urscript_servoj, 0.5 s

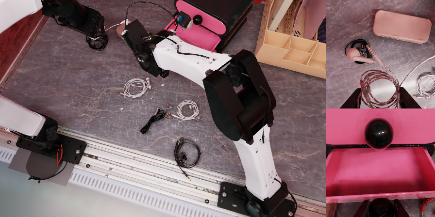R joints 55 127 99 -43 56 68, 388 3 97, 78 -34 -53, -39 -92 3, 31. L joints -5 83 70 -53 2 5, 332 265 153, 38 -8 -92, -20 -98 0, 48. Camera -89 -65 704, 39 11 -92, 27 -96 0
servoj([0.9610, 2.2222, 1.7211, -0.7580, 0.9802, 1.1854]) # right
rq_move(168) # right
servoj([-0.0905, 1.4532, 1.2136, -0.9279, 0.0430, 0.0948]) # left
rq_move(119) # left

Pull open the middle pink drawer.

servoj([1.1422, 2.3068, 1.9059, -1.1731, 0.9605, 1.5535]) # right
rq_move(191) # right
servoj([-0.0931, 1.4689, 1.2078, -0.9233, 0.0585, 0.1045]) # left
rq_move(166) # left
